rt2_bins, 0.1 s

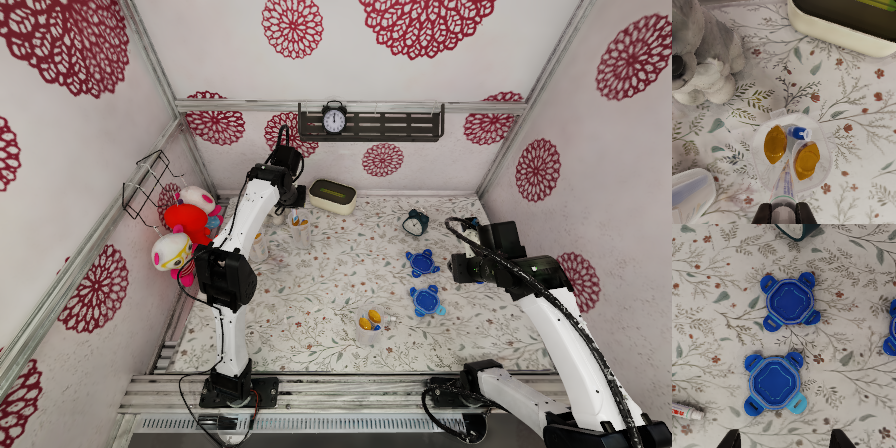R 247 -268 260, 57 5 -82, 9 -100 0, 40. L 490 187 242, 51 -2 -86, -8 -100 -2, 12. Camera -130 53 879, 64 0 -77, 0 -100 0

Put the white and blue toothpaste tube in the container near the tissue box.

0 128 128 128 128 128 128 141 128 128 121 129 129 128 237
